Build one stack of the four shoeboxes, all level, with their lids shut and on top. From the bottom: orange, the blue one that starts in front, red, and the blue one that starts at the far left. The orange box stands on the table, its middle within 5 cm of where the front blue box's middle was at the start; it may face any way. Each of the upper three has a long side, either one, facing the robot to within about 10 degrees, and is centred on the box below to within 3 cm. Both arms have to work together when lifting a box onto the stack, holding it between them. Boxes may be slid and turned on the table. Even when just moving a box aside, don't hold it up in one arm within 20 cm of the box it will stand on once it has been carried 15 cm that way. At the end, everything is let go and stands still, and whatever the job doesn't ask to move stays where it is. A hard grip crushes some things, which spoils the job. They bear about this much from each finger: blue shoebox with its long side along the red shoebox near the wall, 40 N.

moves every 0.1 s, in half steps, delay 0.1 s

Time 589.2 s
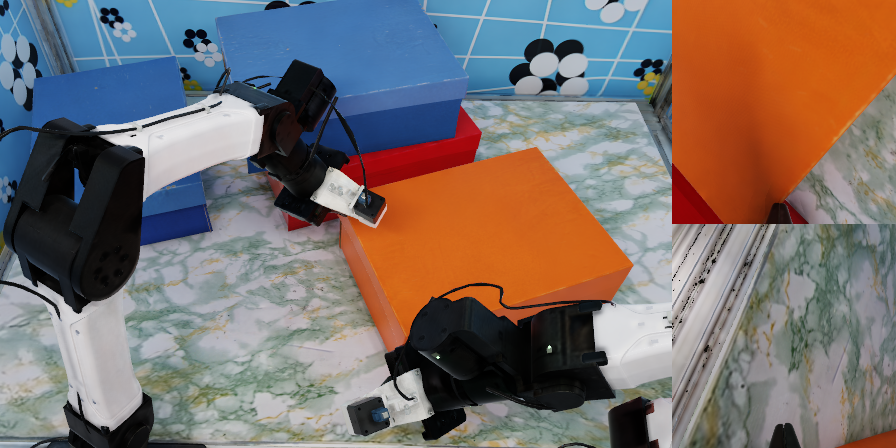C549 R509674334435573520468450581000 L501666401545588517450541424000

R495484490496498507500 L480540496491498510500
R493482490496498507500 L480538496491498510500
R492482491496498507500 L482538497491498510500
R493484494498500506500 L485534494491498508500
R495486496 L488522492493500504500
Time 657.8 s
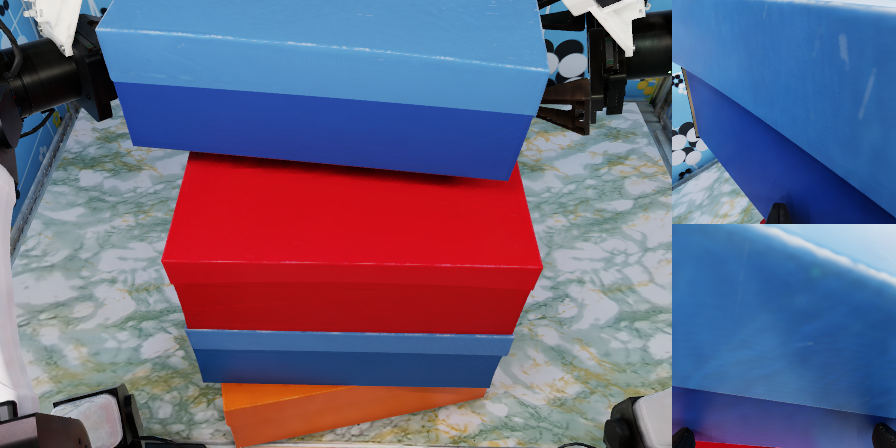C549 R540586375407529521510463592090 L457585382574512567567497426000

R497546418499486502500 L556534381506536495500
R490554449499484504500 L549540412506538493500
R490546470499488504500 L544532436506536493500
R489532480503488505500 L536520450507530496500
R496516486508494502500 L519498470512516501500
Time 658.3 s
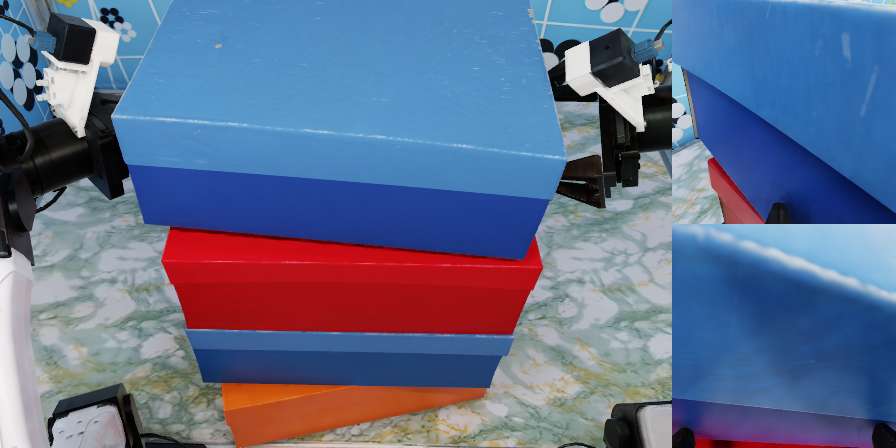C549 R542598365409535521509468594090 L459597372574515566567491426000

R501512490506500500500 L503490490515502506500
R514506489 L490480491515500506500
R524500490501500498500 L479474494515500506500
R531494488 L473470492513500506500
R532484482 L478468489509504505500
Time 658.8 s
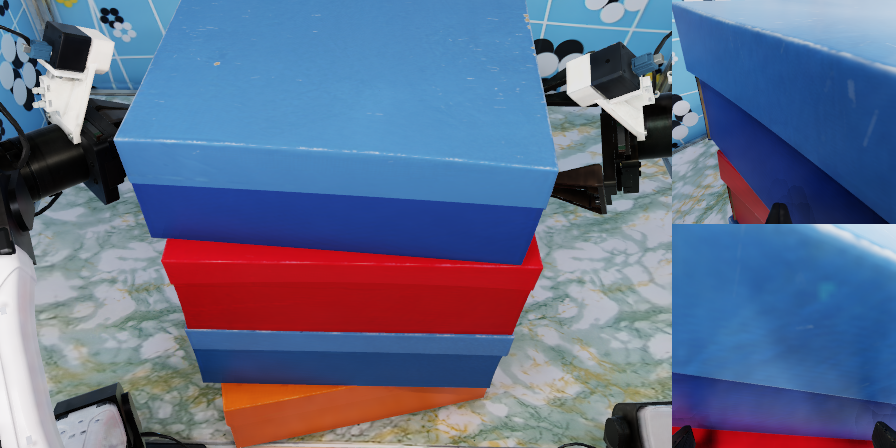C549 R544600366410536523510465593090 L456598373572515567569494428000

R545478490504510501500 L475466499510506501500
R560472503510522501500 L469460507511504499500
R567470512514530502500 L464460516511502497500
R566468515515532500500 L464458516511500497500
R539480503508520502500 L484466504511502499500
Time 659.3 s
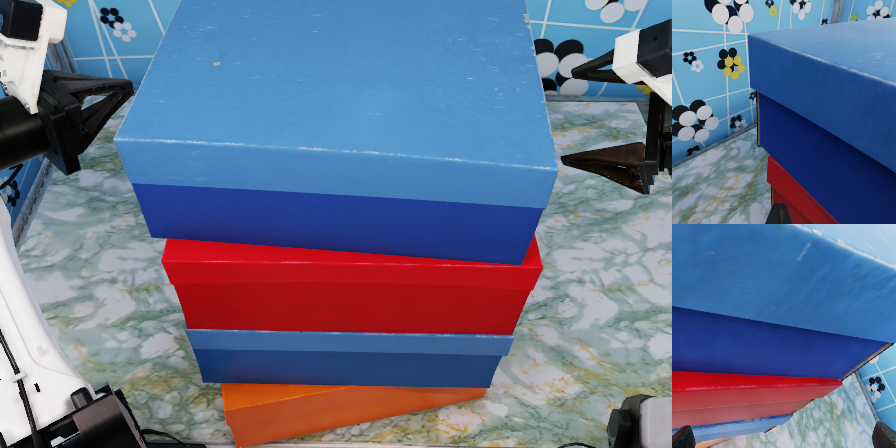C549 R556596371416537539523459588090 L446593379570513570571494430000

R514486494503508503500 L501470490512504501500
R498494487 L511474483512506503500
R494494484 L511474483512504503500
R494494484 L511476483511504505500
R494494484 L511478484509504505500
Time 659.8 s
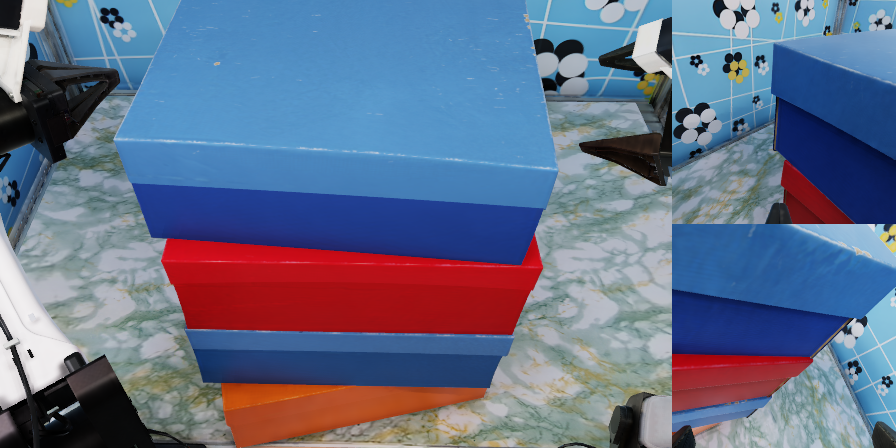C549 R560594373419537546529457585090 L443592381571511570571492430000

R494494486 L510480486507502504500
R495494488 L507490490
R498496493 L504500495
hold
hold
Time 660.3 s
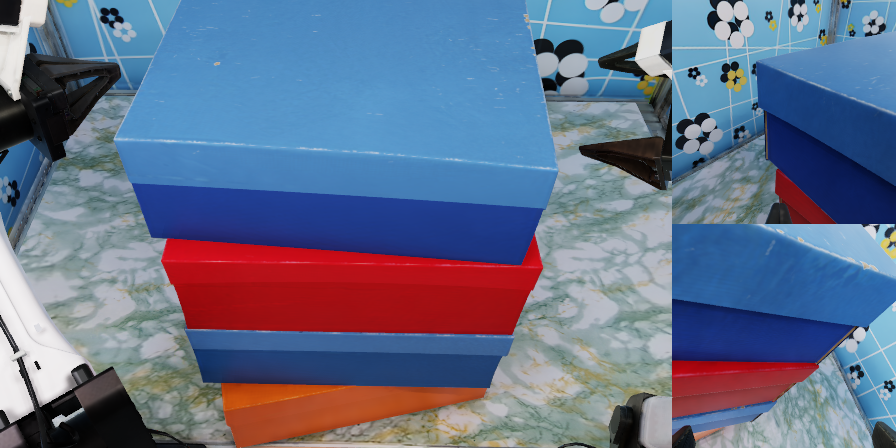C549 R560593371418536545528457585090 L445589378571509569570497428000

hold
hold
hold
hold
hold
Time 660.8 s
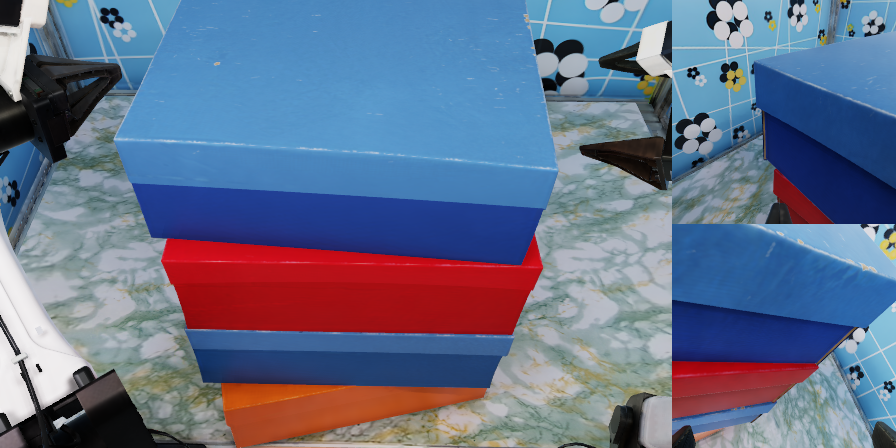C549 R560593371418535545529456585090 L445589378571509569570497428000

hold
hold
hold
hold
hold
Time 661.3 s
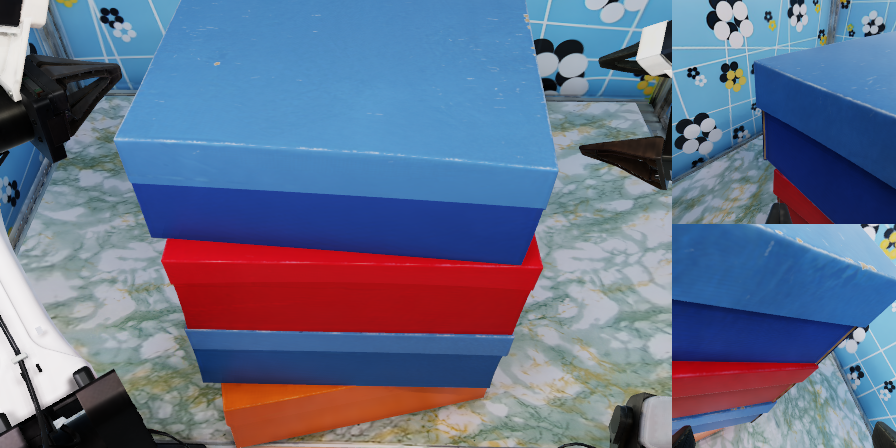C549 R560593371418535545529457585090 L445589378571509569570497428000

hold
hold
hold
hold
hold
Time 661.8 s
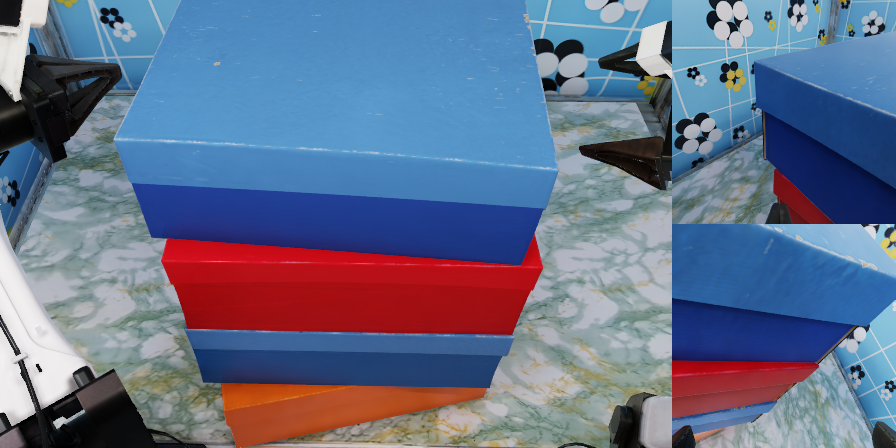C549 R560593371418535545529457586090 L445589378571509569570497428000

done
